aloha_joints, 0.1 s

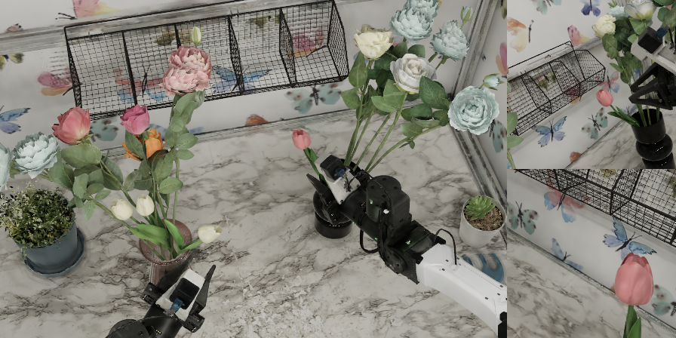R joints 26 75 55 9 0 -16, 394 -116 303, 89 43 -17, 46 -85 26, 32. L joints -35 33 45 -6 7 18, 199 138 393, 74 -67 11, -60 -72 -34, 35. Camera -377 176 1460, 57 -12 -81, -21 -98 0
[-0.607, 0.573, 0.786, -0.099, 0.129, 0.319, 0.37, 0.456, 1.309, 0.967, 0.165, -0.003, -0.284, 0.34]

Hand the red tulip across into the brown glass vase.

[-0.500, 0.616, 0.967, -0.296, 0.406, 0.228, 0.35, 0.479, 1.375, 0.910, 0.281, 0.173, -0.302, 0.35]
